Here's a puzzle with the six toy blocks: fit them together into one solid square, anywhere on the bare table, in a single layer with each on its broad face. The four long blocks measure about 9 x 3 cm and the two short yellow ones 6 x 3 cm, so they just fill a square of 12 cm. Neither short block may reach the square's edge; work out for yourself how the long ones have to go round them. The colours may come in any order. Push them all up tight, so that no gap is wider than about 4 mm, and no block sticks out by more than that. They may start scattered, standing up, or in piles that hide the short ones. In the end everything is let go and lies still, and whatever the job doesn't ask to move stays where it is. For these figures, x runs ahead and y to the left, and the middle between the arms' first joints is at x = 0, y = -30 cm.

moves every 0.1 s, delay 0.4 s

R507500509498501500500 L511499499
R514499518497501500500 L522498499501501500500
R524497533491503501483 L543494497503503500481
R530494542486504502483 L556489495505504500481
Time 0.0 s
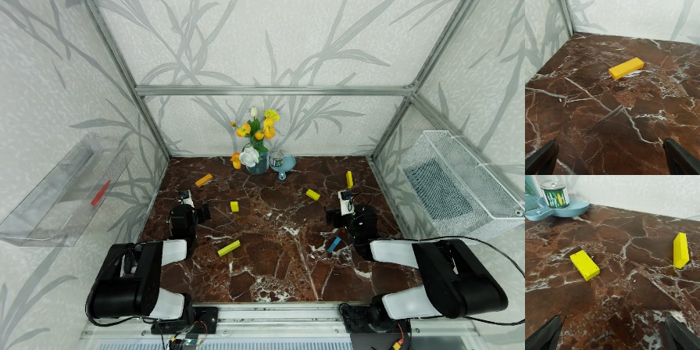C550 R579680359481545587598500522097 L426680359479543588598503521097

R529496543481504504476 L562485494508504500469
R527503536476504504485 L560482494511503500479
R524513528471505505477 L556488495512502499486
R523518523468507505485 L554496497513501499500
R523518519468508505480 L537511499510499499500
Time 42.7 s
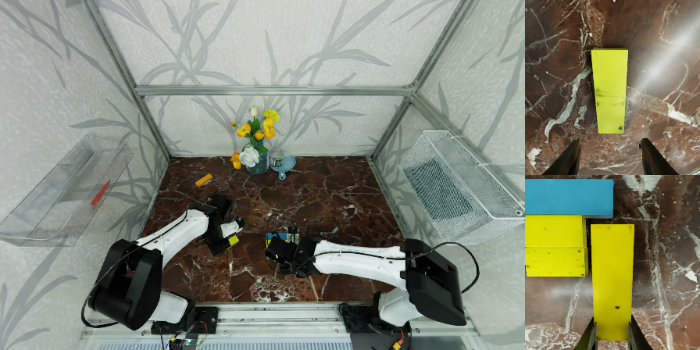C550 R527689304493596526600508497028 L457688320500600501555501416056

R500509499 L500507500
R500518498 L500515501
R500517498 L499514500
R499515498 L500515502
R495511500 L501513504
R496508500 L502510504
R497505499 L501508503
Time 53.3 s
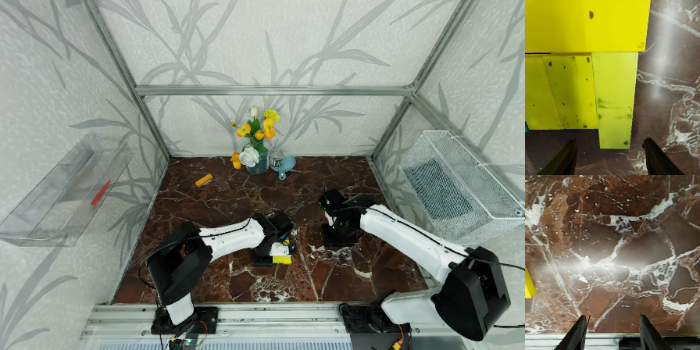C550 R563675316494600501600506495050 L498691313501600502498502400062

L439495543503491493495
L444495547504492491495
L450494553505492490495
L454494561506493490500
L458496564507493489500
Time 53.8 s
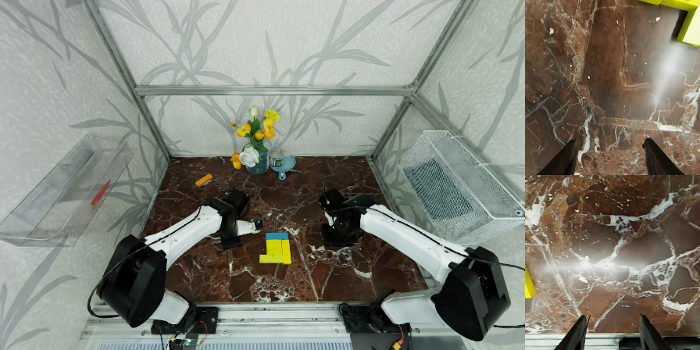C550 R563675316494600501600506495050 L469683327505599509523508403061

L459497565506492488500
L462498566506491488500
L464498568505490487500
L467500568504490487500
L469501567503489487500
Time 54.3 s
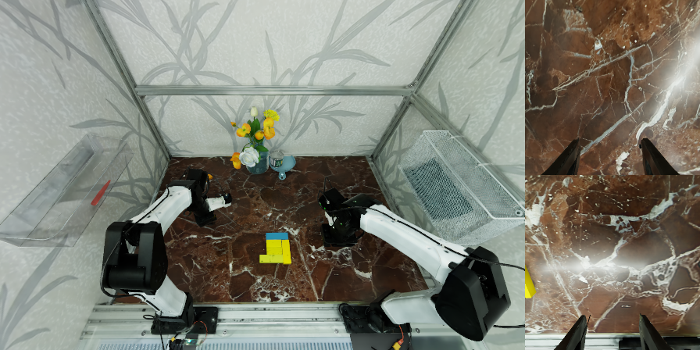C550 R563675316494600501600506495050 L444681349512598516543509410056

L476504562502490487500
L482506557500490486500
L491509549499491487500
L497511544498491487500
L509514533496494489500
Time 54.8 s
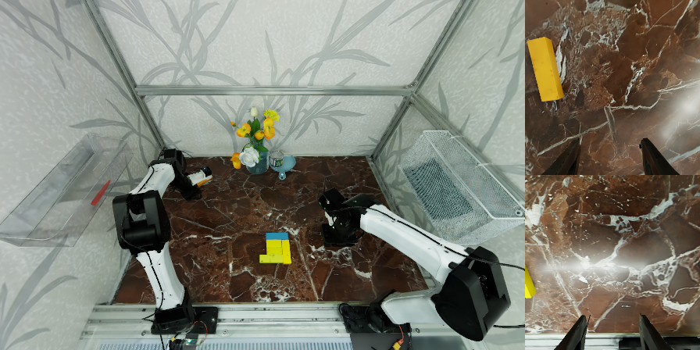C550 R563675316494600501600506495050 L425681380519594527558512419056

L517515526495496491500
L519520512494497492500
L518523500494499493500
L517520493494500494500
L513514495496500495500
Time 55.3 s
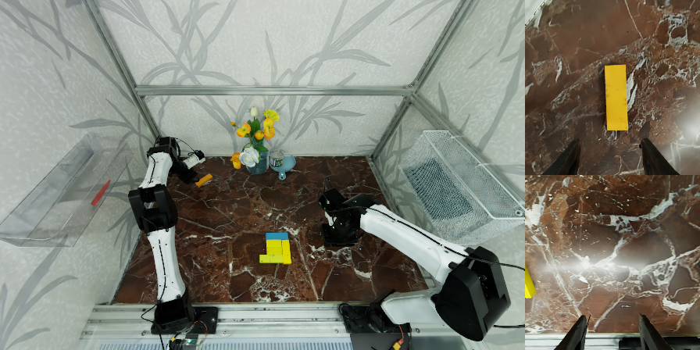C550 R563675316494600501600506495050 L418683402524591535567510427056

L511506500499500497500
L510503502500500497500
L510503502500500497500
L509502502500500497500
L509503501
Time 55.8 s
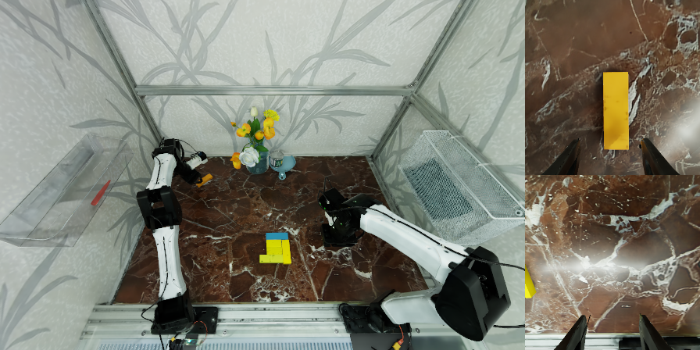C550 R563675316494600501600506495050 L420688403527591530569504428056

L507503501
L504502500
hold
hold
hold
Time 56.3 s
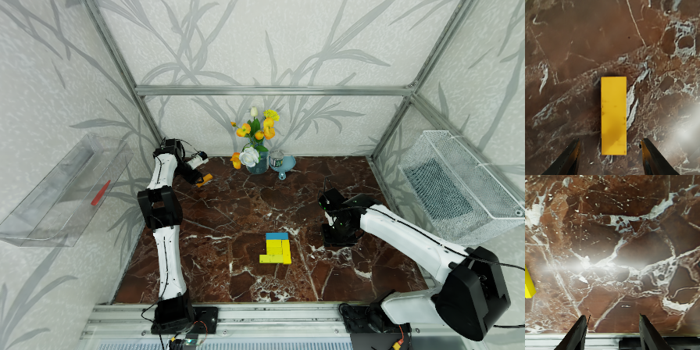C550 R563675316494600501600506495050 L421689404529591530569502428056

hold
L501505502
L503509504
L503512506
L503513504
L503515504
L503514504
L502514505
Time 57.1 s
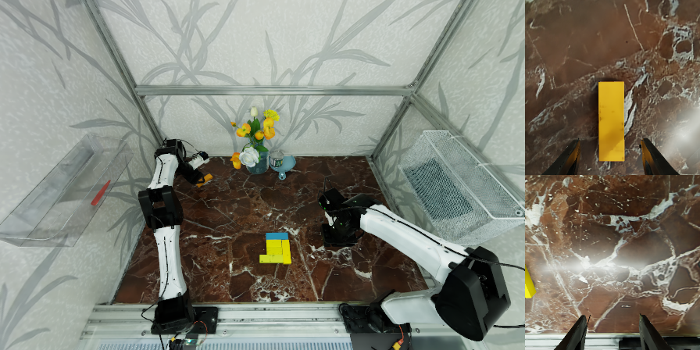C550 R563675316494600501600506495050 L422689404529590531569502428056

L502514505
L502515503
L501513504
L500509503
L500508502
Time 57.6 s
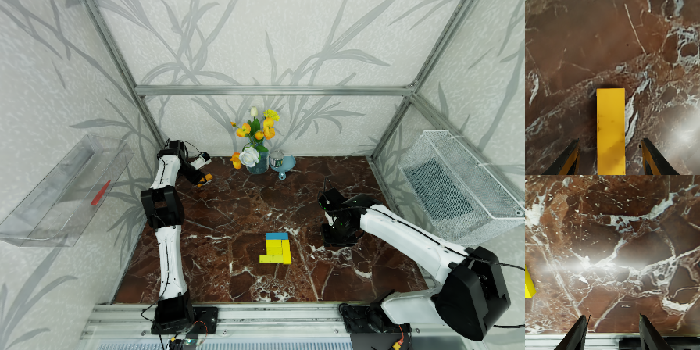C550 R563675316494600501600506495050 L424692406530590531569502428056

L500508502
L500507501
L500508501
L500506501
L499502501
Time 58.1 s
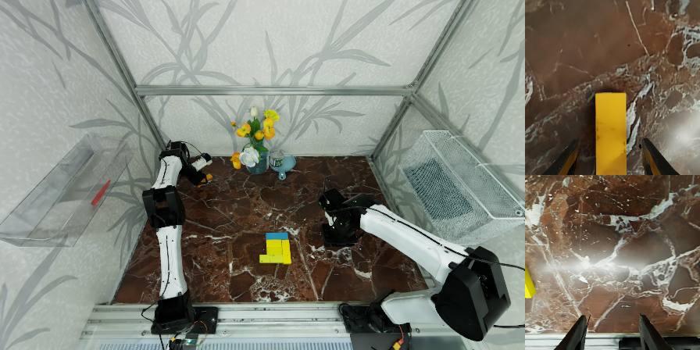C550 R563675316494600501600506495050 L424694406530590531569502428056

L498499502
L498497502
L498498501
hold
L499501498
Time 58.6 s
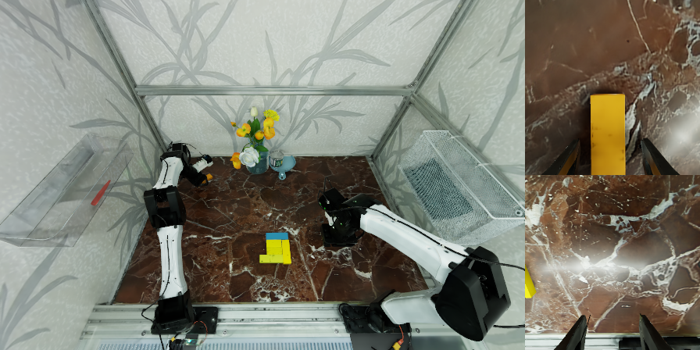C550 R563675316494600501600506495050 L425696406530591530569501428056

L499501498
L499501498
hold
hold
hold
hold
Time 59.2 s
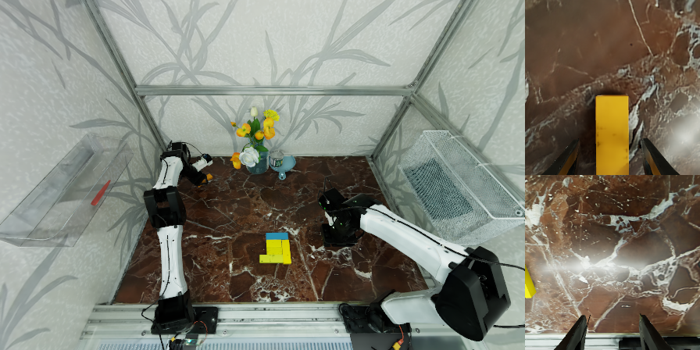C550 R563675316494600501600506495050 L424696407529590531569502428056

hold
L500497501
L500497501
L500497501501500500462
L500498501501500500462
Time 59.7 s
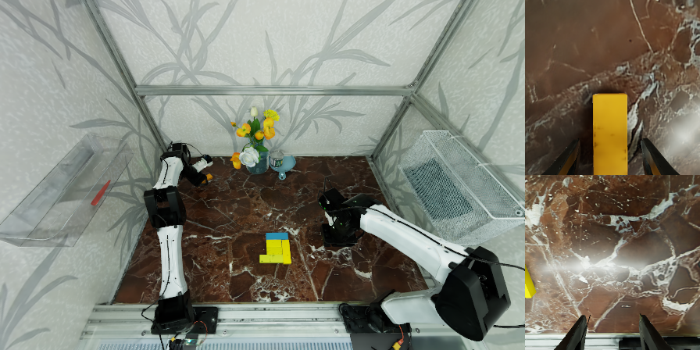C550 R563675316494600501600506495050 L424697406529591530569501428056

L500488501501500500479
L500479500501500500492
L495473495501499500492
L490472490501499500492
L492476478500498500490
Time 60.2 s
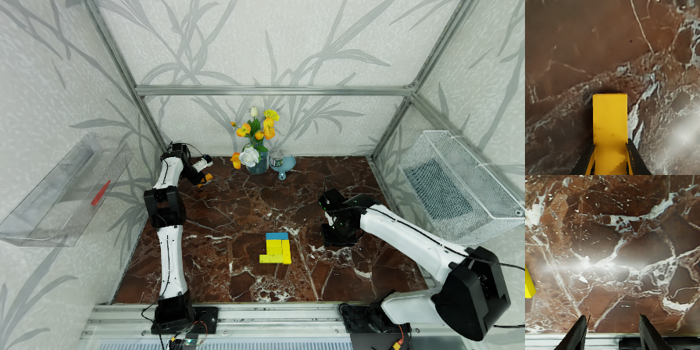C550 R563675316494600501600506495050 L424697406529591530569502428026

L491473471501496500490
R489501501500500503493 L496468469504494501490
R478501502500500506493 L500465475508492502490
R463504504500500515474 L509469473508490502490
R452507506499501523478 L515473470508488502490
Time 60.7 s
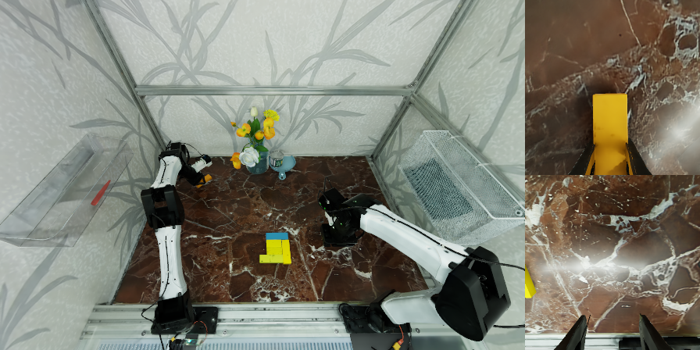C550 R563675316494600501600506495050 L424694401530592526570498428026

R448510508499502528472 L525477463507486502490
R447514506499501531483 L533477460507484501490
R450519504498501532487 L540477458508482501490
R450521504498500533500 L542478458508480501490
R456523506499501529500 L545481457508478501490
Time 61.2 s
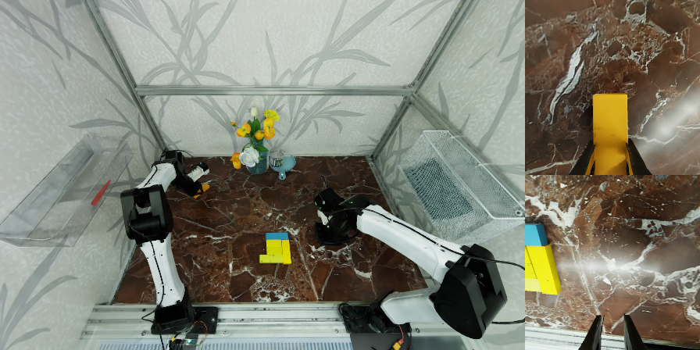C550 R553675317480598502598520496018 L428688381526592528577497436027

R463525508500501525500 L547483458507476500490
R475522508501501518500 L549486458506475500490
R483519508502501512500 L550488458505474499490
R489510507502501508500 L552491458504472499490
R493505505501501505500 L553494458504471499490
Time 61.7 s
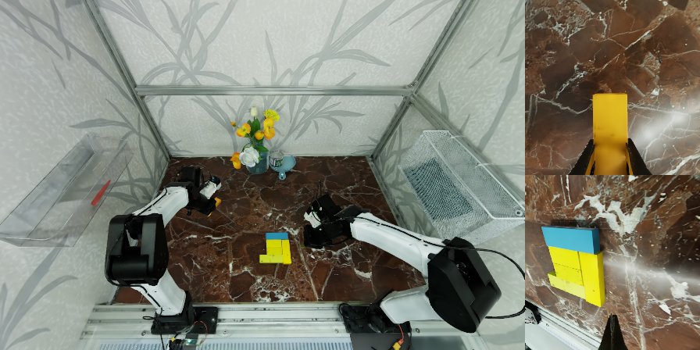C550 R538683317448586500586551494000 L447683357519592533587500450027

R497503502500501504500 L554498460503469499490
R499504500 L554502459502468500490
R500505499 L549508472502469500490
R501506498 L547513487502471501490
R501505498 L527513504503476501490
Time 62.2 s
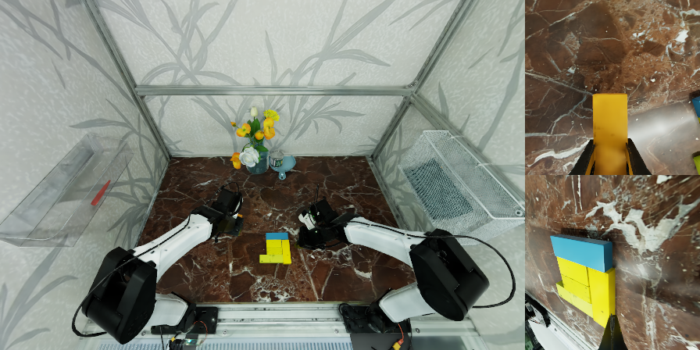C550 R533688319439579502579561495000 L475681335513591539594501467027

R500504498 L509512510505482501490
L496505511505488500490
L496501510505493500490
L495501507504496502490
L494502506503497503490
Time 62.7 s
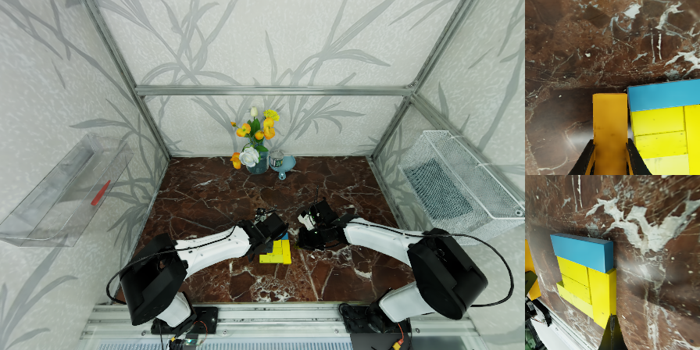C550 R532689319438578501578562495000 L497687323503592538599501489027

L493502505502497503490
L494502505502497503490
L495502504502498503490
L496502503
L497501502
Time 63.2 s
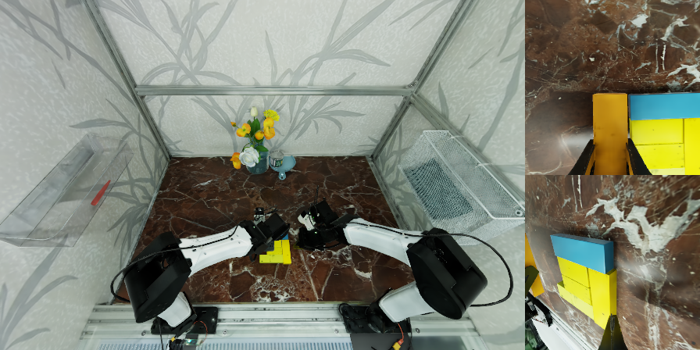C550 R532689319437578501578563495000 L497687324502591541600500496027

hold
hold
hold
hold
hold
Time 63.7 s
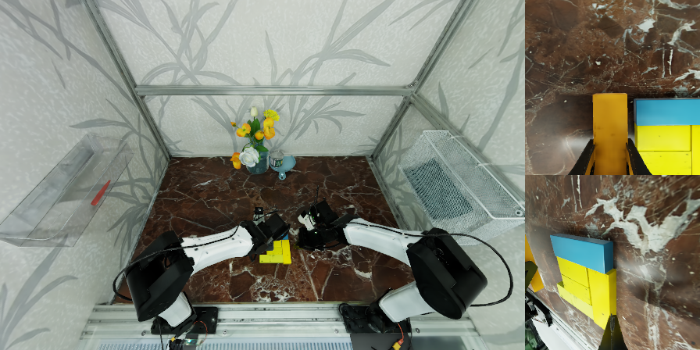C550 R532689319437578501578563494000 L496688325499590543600502497027

L500506499499500499490
L500511498498500499490
L500516498
L502517499
L504511499
L505508500
L506507500
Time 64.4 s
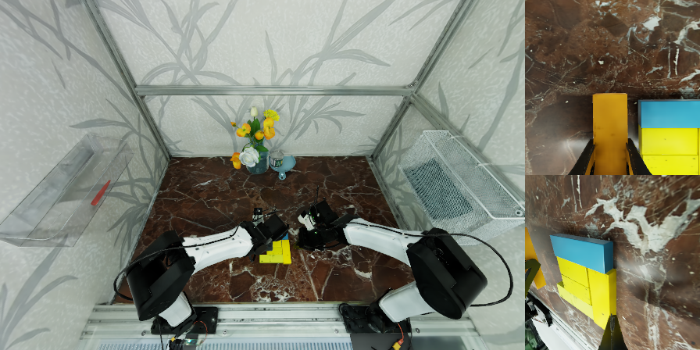C550 R532689319437578501578563494000 L495690325498590543600503498027

L505506499
L504504499
L504501499
L504500499
L504500498
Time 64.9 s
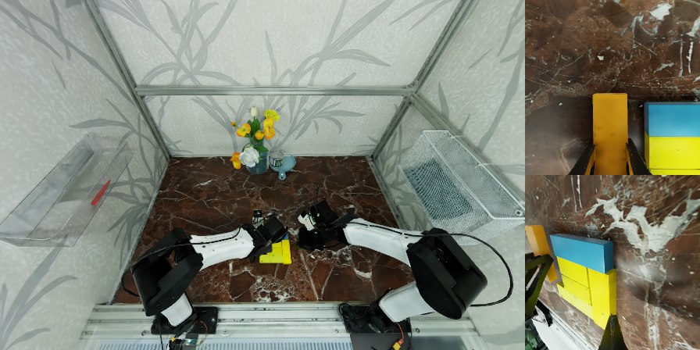C550 R532689319437578501578563494000 L495694325498590543600503498027

L503502496
L503504493
L503504493
L503504492
L504503493
L504503493
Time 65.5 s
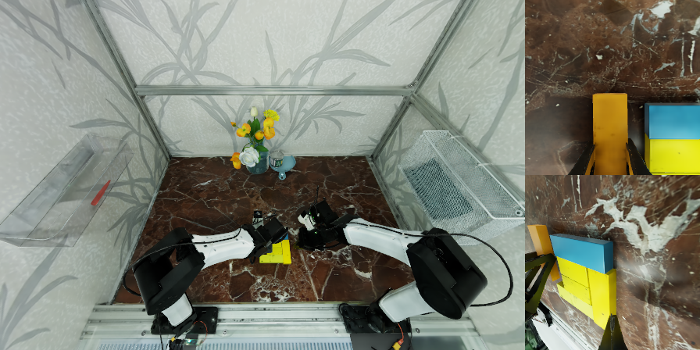C550 R532689319437578501578563494000 L495695325498590543600503498027

L503502494
L503501496
L503500496
L503500496
L503500496
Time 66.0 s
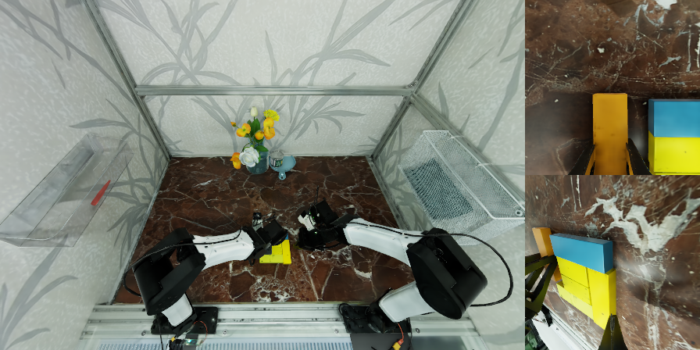C550 R532689319437578501578563494000 L494696324498591542600503499027

L503500497
L502500498
hold
hold
hold
L501499500500500500514
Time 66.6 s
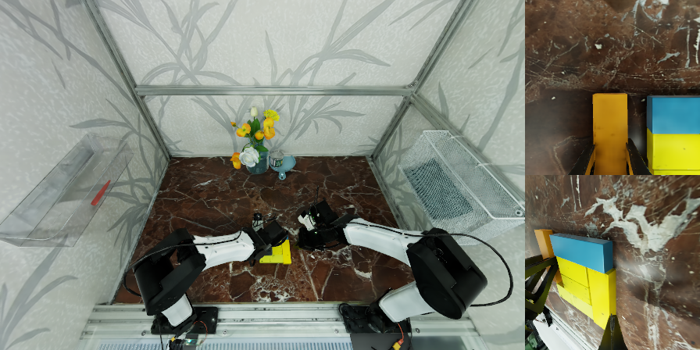C550 R532689319437578501578563494000 L495696323498591542600502498027

L500499500500500500512
L500488500500500500509
L500477500
L499470501
L501463504
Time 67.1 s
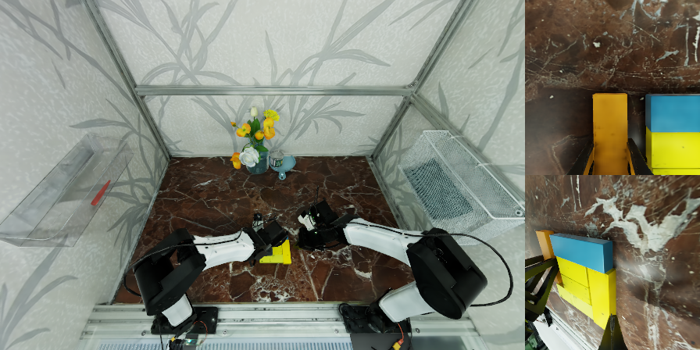C550 R532689319437578501578563494000 L495697323499591541600502498033

L492470508
L482480511
L473490514500500501494
L469497516500501502494
L475504511500502502476
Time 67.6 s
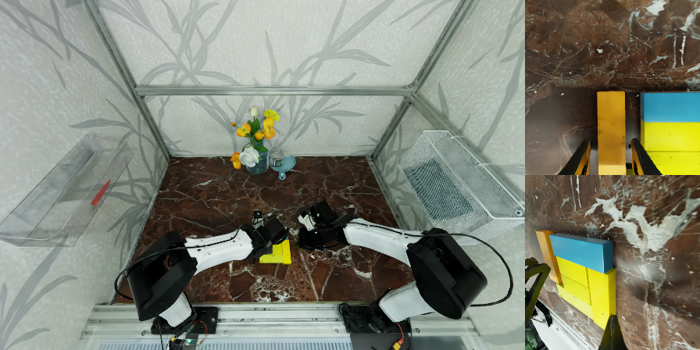C550 R532689319437578501578562494000 L495690323499591542600502498038

L485508509500503501479
L498509506501504499477
L504511504502503499487
L506514502502503499500
L505517501
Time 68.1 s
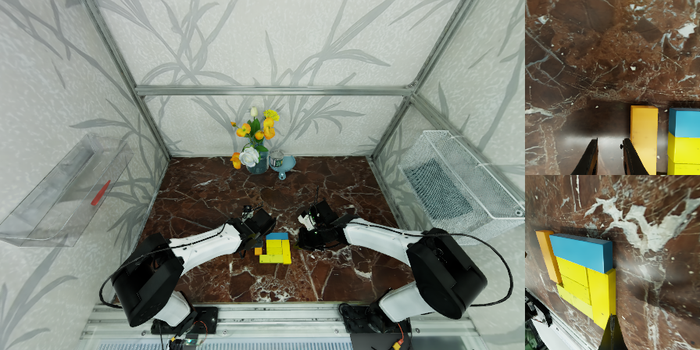C550 R532689319437578501578562494000 L485689327497591540600503501018

R500509498 L504514501
R500517496 L505509502
R499518496 L505504503
R497512501 L503502503
R495502506503500502500 L501502502
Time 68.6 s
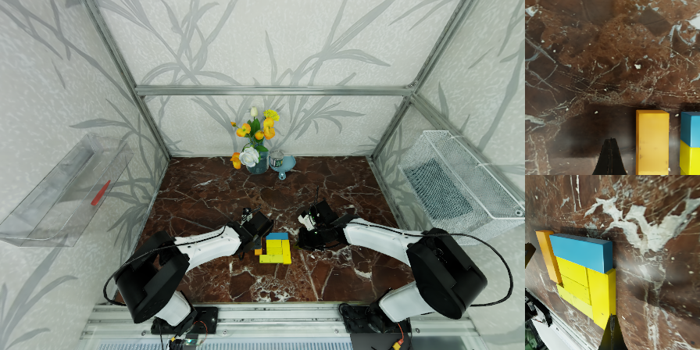C550 R532690319437578501578562494000 L485694327498591541600502499000

R495498507504500502500 L500502502
R496497505503499502500 L499502501
R496498503 L499502501
R497498503 L504502499
R496498502 L509503497
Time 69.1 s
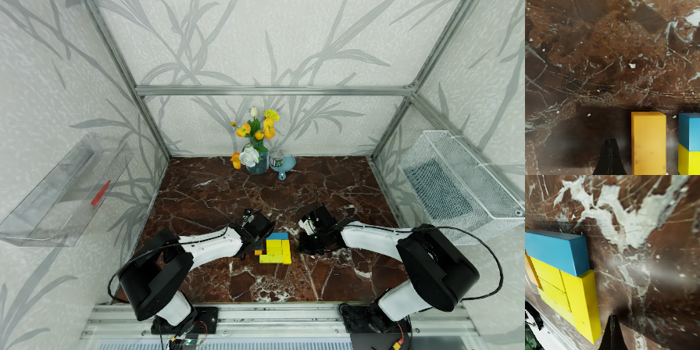C550 R533695317439579499579561493000 L487695328500591542600501499000

R492499504 L513501496
R488500505 L513498498
R486500506 L512496500
R487496506 L507496501
R491496504 L506497501
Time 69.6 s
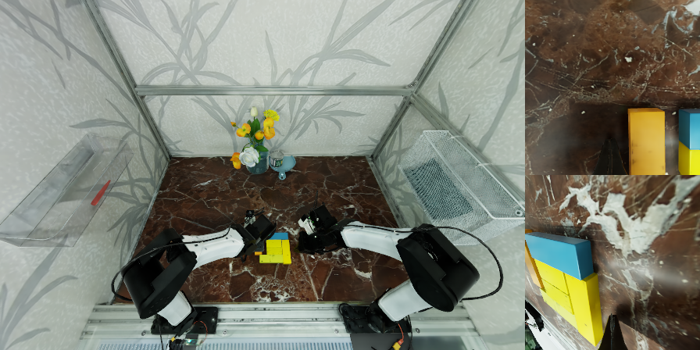C550 R533695318438578501578562494000 L488697326499591541600502497000

R494496503 L506496500
R494495504 L508496499
R493495504 L508496499
R493495504 L506496500
R494495503 L504495501
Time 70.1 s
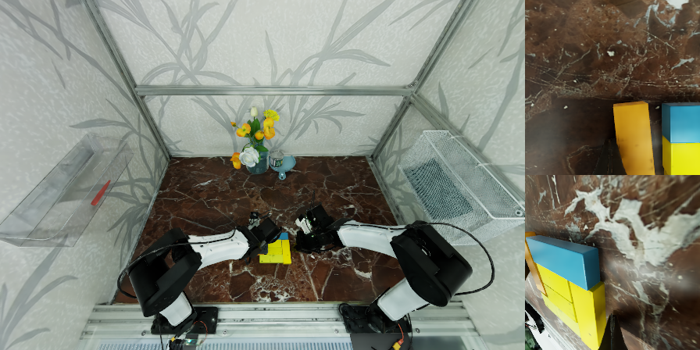C550 R531696318438578500578562495000 L492697325500591542600502497000

R494495503 L502495502
R495495503 L501495503
R496496502 L501495503
R498498501 L501495503
L501495504
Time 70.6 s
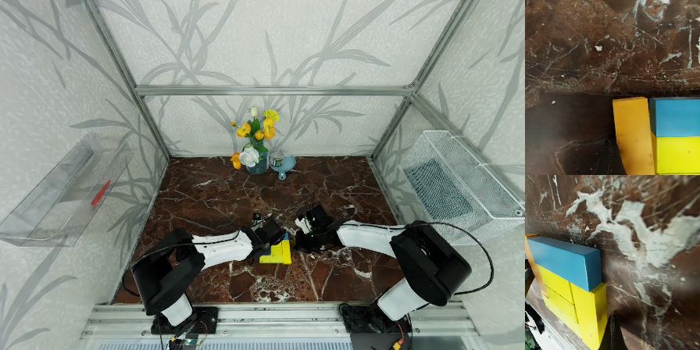C550 R530696319438578500578562495000 L494697324500591541600502496000

L501496503
L499498502
hold
hold
hold
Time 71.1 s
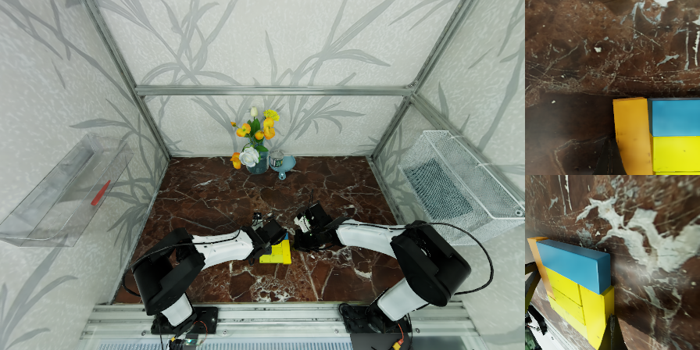C550 R529695319437578501578563495000 L495696324500591542600502497000

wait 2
R502500500 L498500501
R504500501 L496500501
R507499501 L494499501
R510498501 L491498500
R509489500 L491489500
R507479500 L492480499
R501471493506502497500 L486466496497501499514
